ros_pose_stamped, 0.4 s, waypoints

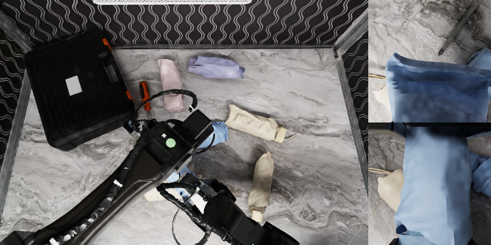R 228 -25 144, 48 52 -71, 74 -68 0, 53. L 314 63 142, 16 21 -97, 74 -67 -3, 54. Camera 205 -3 754, 32 0 -95, 0 -100 0
right_pose: {position: {x: 0.2283, y: -0.0247, z: 0.1444}, orientation: {x: -0.846, y: -0.372, z: -0.351, w: 0.153}}
right_gripper: {position: 0.0534}
left_pose: {position: {x: 0.3140, y: 0.0632, z: 0.1423}, orientation: {x: -0.908, y: -0.398, z: -0.115, w: 0.065}}
left_gripper: {position: 0.0545}

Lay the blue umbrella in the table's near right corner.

right_pose: {position: {x: 0.2052, y: -0.0507, z: 0.1304}, orientation: {x: -0.862, y: -0.385, z: -0.302, w: 0.132}}
right_gripper: {position: 0.0129}
left_pose: {position: {x: 0.3476, y: 0.1002, z: 0.1545}, orientation: {x: -0.894, y: -0.415, z: -0.153, w: 0.075}}
left_gripper: {position: 0.0150}
